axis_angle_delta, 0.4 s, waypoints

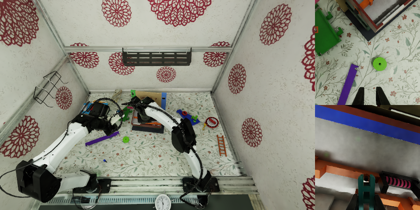R 356 5 133, 28 -1 -96, 10 -99 4, 17. L 279 187 179, 37 -29 -88, -74 -67 -9, 15. Camera -130 -64 879, 64 0 -77, -1 -100 0

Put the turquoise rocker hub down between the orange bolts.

right position: 0.0 0.0 -1.0; rotation: -0.39 -0.69 0.61 0.7; gripper: 0.0
left position: -0.1 0.0 0.0; gripper: 1.4
